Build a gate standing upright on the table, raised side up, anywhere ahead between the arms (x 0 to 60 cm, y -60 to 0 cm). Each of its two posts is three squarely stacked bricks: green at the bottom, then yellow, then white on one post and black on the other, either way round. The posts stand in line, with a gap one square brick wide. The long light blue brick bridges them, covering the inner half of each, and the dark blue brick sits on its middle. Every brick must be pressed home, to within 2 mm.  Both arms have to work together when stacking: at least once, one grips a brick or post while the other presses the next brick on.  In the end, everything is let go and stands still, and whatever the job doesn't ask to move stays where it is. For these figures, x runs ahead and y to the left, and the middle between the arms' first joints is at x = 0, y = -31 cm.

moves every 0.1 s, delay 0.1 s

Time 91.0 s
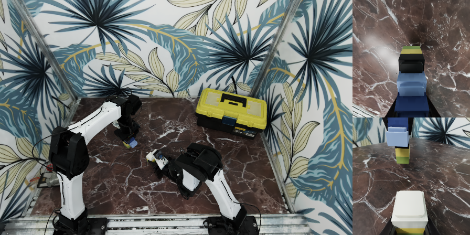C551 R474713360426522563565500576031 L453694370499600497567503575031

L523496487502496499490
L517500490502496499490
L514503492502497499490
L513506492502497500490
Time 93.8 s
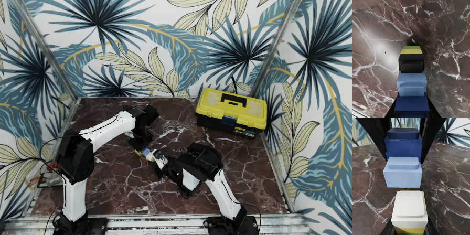C551 R473713360425523562564500577031 L466698363499600499564502577031

R501502500
hold
hold
hold
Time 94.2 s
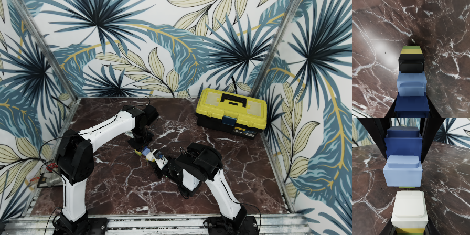C551 R473713360425523562564500577031 L466698363499600499564501577031

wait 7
L504502499
L508504499500501499490
L511505498
L510506499
L507506501
L505507502
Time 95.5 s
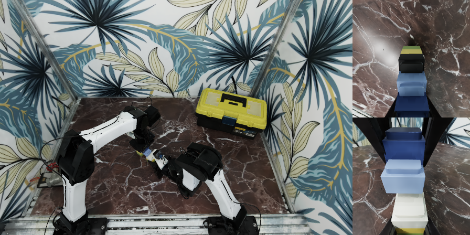C551 R473713360425523562564500577031 L468698362499600500565501576031

L503509503
L503510502
L503511502
L502512501
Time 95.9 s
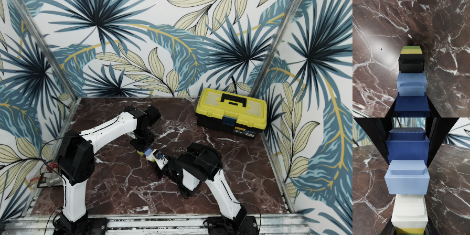C551 R473713360425523562564500577031 L468698363500600501565499576031

L501513499
L500514498497499502490
L500514498497499502490
L500514498497500502490
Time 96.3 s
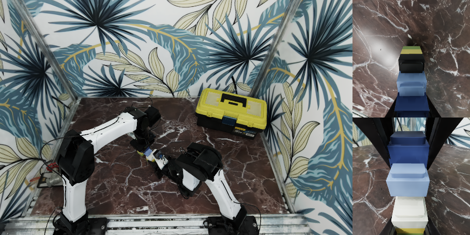C551 R473713360425523562564500577031 L468698363500600501565499576031

L500514498497500502490
L500514498497500502490
L500514498497500502490
L500514498497500502490
L500514498497500502490
L500513499497500502490
L500510499
L501505500
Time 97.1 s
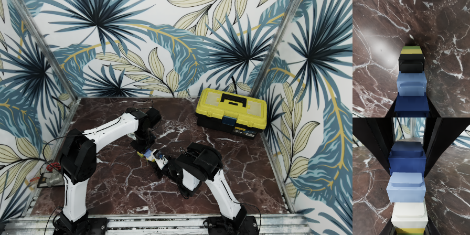C551 R473713360425523562564500577031 L468701362498600499565502576031

L501505500
L501504500
L500504500
L499504509503498501490
L497505518507496501490
L498505519508496501490
L498504519508496501490
L498504518508497501490
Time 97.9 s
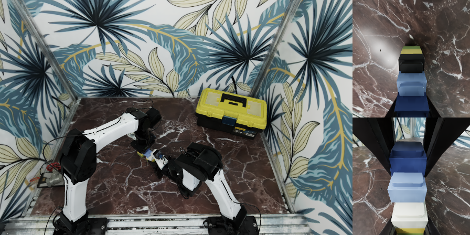C551 R473713360425523562564500577031 L468701363499600500564501577031

L498504518508498501490
L498502517508498501490
L499500517508498501490
L496505506502499503490
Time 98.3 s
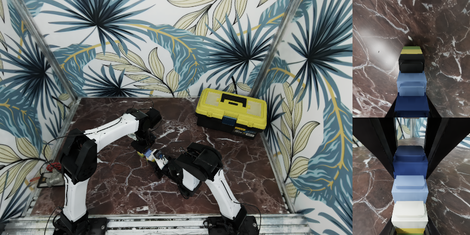C551 R473713360425523562564500577031 L468702363498600500563501578031

L493510497498499505490
L492511496497499506490
L490514497497499507490
L489518496497499508490
L487522495496499509490
L485526495495499510490
L486526494495499510490
L486525494495499510490
L490516496497499507490
L493506498499499504490
L493507498499499504490
L493507498499499504490
L493508498499499504490
L493507498499499504490
L493507498499499504490
L493508498499499504490
L493508498499499504490
L493507498499499504490
L493514496497500504490
L494520493495500505490
L492525491493500506490
L490531489492500507490
R500500499500500500507 L494517494495500504507
L498503498498500500500
L500496500500500498500
R500500499500500500520 L500497500500500498526
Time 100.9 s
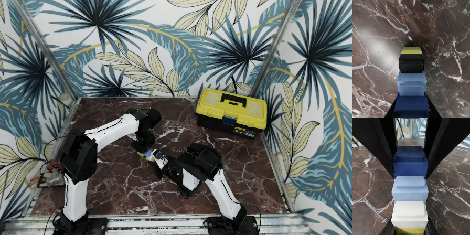C551 R473713360425523562564500577031 L468702363498600500563501578031

R500500499500500500520 L500497500500500499526
R498495501502500502512 L500497500499500499516
R496487504504500505500 L500496500
R496487504503500505500 L500495500
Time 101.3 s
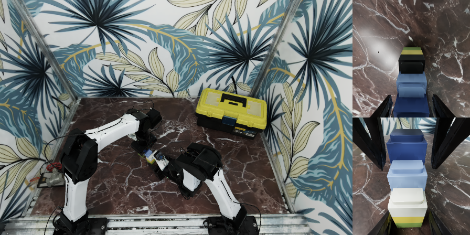C551 R475716359427527562565500576050 L468703363498600499563502578056

R495487504503500505500 L500493501
R504485496503500504500 L500481501
R514483488502500503500 L500469501
R523477481497500497500 L500457501
